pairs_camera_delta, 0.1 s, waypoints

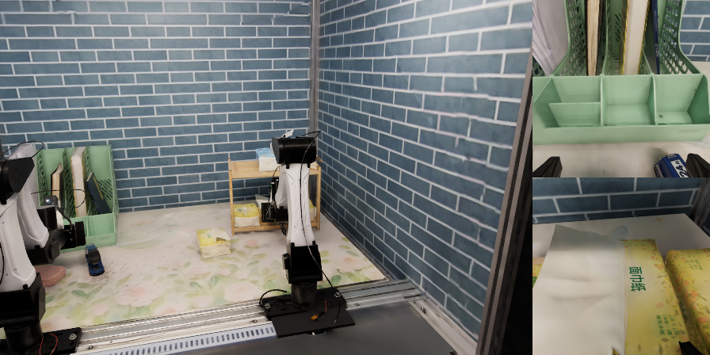R 33 122 1366, -9 8 99, 99 -5 10, 63. L -597 160 1119, -29 -6 96, 95 -11 28, 93. Camera 581, -1 -96 -30

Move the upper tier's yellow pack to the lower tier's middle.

R: position x=+0 y=+0 z=-2 rotation rx=-0.1 ry=-0.5 rz=+0.0 grip=+17 | L: position x=+0 y=+0 z=+0
